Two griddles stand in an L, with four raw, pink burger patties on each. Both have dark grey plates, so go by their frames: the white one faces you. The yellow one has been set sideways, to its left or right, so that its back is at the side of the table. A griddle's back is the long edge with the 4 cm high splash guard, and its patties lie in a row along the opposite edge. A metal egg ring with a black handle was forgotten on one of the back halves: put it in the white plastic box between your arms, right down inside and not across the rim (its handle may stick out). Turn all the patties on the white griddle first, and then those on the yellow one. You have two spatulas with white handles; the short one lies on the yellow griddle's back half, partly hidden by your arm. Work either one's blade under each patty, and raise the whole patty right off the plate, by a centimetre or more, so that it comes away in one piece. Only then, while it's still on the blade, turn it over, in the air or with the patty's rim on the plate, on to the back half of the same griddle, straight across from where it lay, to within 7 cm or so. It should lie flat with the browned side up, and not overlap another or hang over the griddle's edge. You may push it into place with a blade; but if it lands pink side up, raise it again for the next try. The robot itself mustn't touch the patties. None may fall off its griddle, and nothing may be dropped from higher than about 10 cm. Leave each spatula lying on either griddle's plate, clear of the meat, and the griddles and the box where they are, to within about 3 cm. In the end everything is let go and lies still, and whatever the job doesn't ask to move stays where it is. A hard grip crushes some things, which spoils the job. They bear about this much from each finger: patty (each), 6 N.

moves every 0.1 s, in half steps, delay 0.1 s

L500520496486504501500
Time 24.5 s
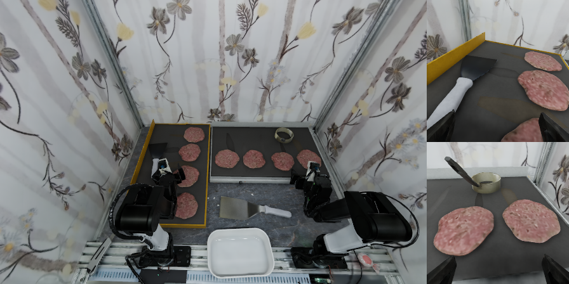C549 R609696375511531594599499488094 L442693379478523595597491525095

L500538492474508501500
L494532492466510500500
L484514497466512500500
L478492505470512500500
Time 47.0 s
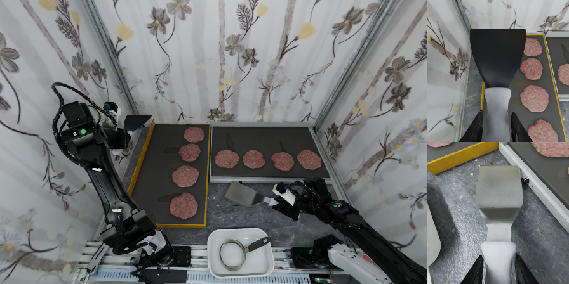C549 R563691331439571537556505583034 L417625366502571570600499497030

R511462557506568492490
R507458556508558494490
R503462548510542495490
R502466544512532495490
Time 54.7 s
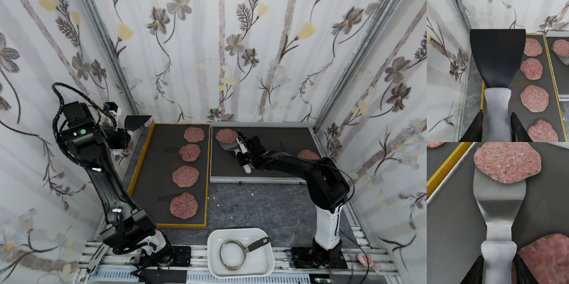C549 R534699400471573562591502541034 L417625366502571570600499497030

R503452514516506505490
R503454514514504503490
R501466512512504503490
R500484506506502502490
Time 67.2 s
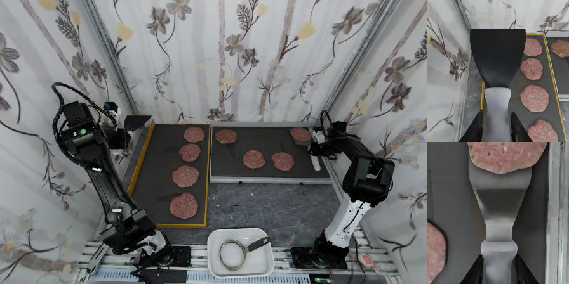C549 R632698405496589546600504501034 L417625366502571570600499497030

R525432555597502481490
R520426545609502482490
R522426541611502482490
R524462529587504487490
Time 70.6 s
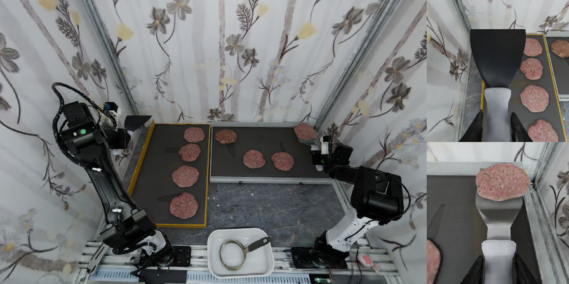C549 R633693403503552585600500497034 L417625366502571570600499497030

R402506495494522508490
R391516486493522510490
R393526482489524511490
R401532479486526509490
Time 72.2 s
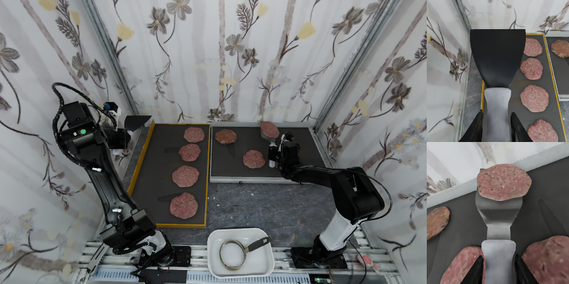C549 R579691405491548588592538489034 L417625366502571570600499497030

R531468480519486591490
R559450471522486609490
R576434464524484617490
R590438457518486619490
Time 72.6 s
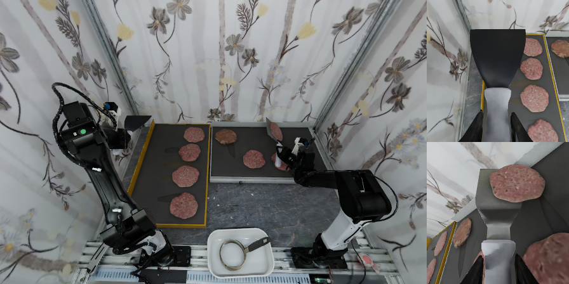C549 R590685403471529591563577496034 L417625366502571570600499497030

R594446451512484618490
R582476458499486596490
R568512460482488575490
R550524465473490548490
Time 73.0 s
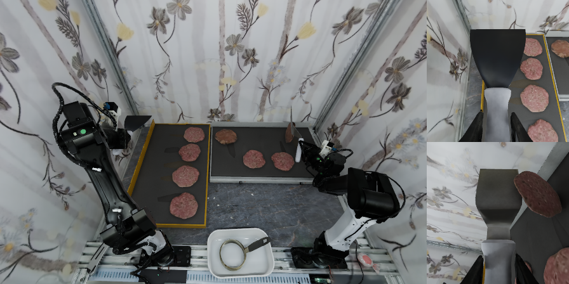C549 R610672399464500593520598508034 L417625366502571570600499497030

R545522472471492526490
R539518480475496513490
R541514486478502507490
R519530487474504503490
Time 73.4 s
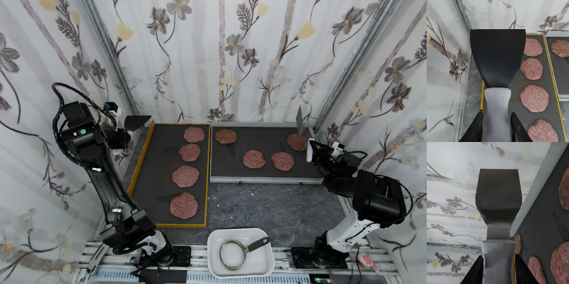C549 R617667397462500593513599506034 L417625366502571570600499497030

R499550484464506500490
R462564468457504486490
R437568451454506472490
R414574436452504463490
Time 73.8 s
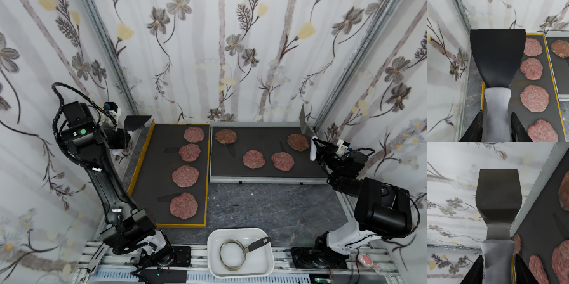C549 R614661393464506593521598502034 L417625366502571570600499497030

R410590427448506459490
R416606424443510453490
R422614422441514449490
R427616414441514441490
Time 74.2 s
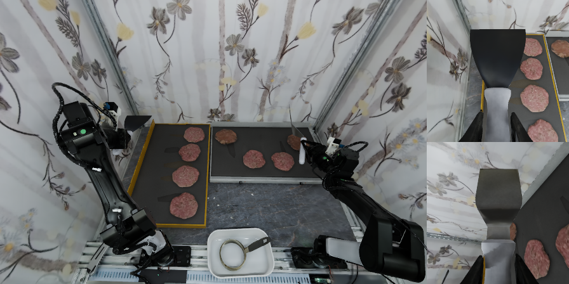C549 R594656383464519591541591498034 L417625366502571570600499497030

R435614409442514435490
R453610402444514429490
R471602399448514423490
R494594390453514416490
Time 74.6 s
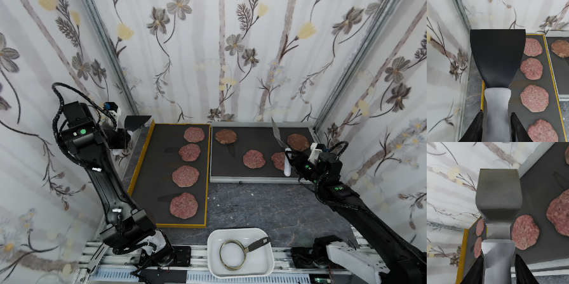C549 R576660369469539586564576488034 L417625366502571570600499497030

R512592381455512412490
R541600372457512408490
R565606366459512406490
R591608367461514408490
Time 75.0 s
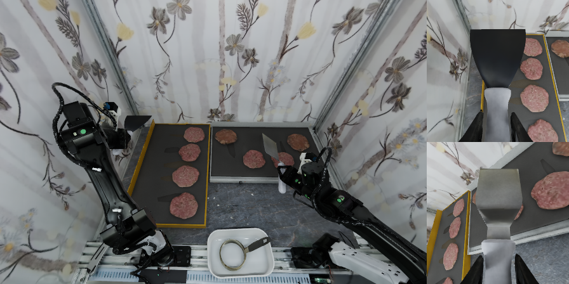C549 R569665351479555581584552486034 L417625366502571570600499497030

R605606370465516410490
R608598382472516417490
R604592392476514421490
R594582415480512429490
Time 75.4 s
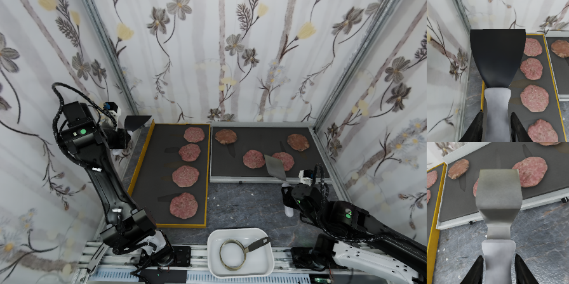C549 R572673333489567574594530487034 L417625366502571570600499497030

R587572433486512433490
R574558458493510440490
R565550472497504444490
R565536488501506450490
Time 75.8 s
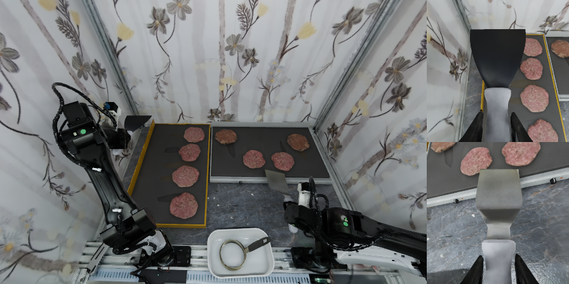C549 R573679323494573568597520488034 L417625366502571570600499497030

R568528496503506452490
R570526500505508452490
R570526502505506452490
R568526502505506452490
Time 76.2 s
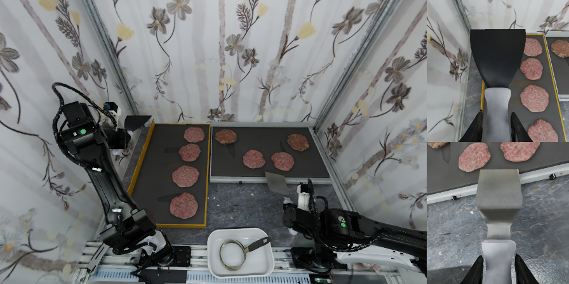C549 R573679323494573568597520487034 L417625366502571570600499497030

R568526502505504452490
R564520501504504456490
R554510499504502466490
R542502500503502474490
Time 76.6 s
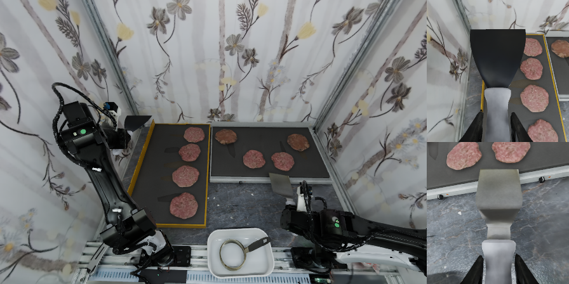C549 R577682323504572569599508485034 L417625366502571570600499497030

R532502498501502482490
R522502497499500486490
R516502497497500490490
R508502498
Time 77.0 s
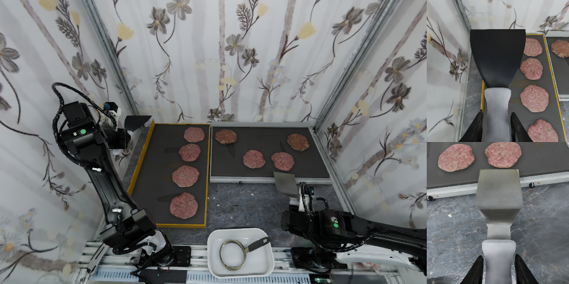C549 R581682323510571570599502485034 L417625366502571570600499497030

R504502498
hold
hold
hold
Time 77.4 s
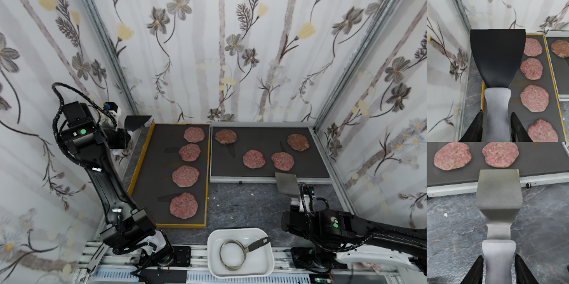C549 R581682323511571570599500485034 L417625366502571570600499497030

hold
R498508504500498504490
R500514508
R499518510
R494516508500498508490
R486518509500496508490
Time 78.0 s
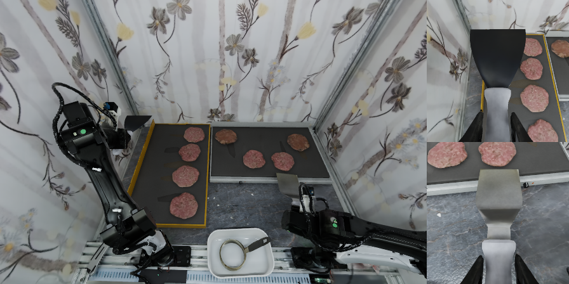C549 R583685324512571570599499484034 L417625366502571570600499497030

R485522511500496508490
R483526513500494506490
R481526515500494508490
R479520519498492508490
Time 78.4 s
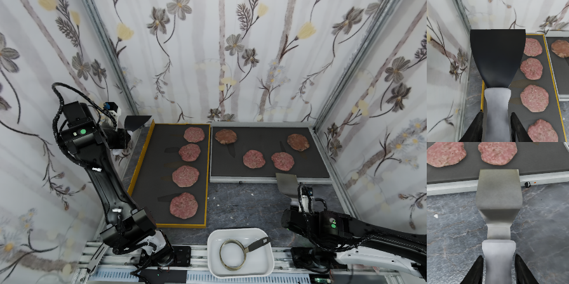C549 R584688325512570570599498485034 L417625366502571570600499497030

R479516523496492508490
R477512525497490510490
R475514527495490510490
R475516527495488510490
